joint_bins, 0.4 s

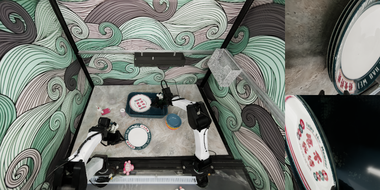R joints 19 127 89 -19 -40 48, 453 -25 67, 20 74 -64, -18 -61 -77, 4. L joints -3 61 29 -49 34 -19, 155 196 62, 8 -59 -81, 19 -79 59, 24. Camera -125 53 884, 65 0 -76, 0 -100 0

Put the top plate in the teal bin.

128 133 123 138 128 128 0 111 131 124 141 118 111 67
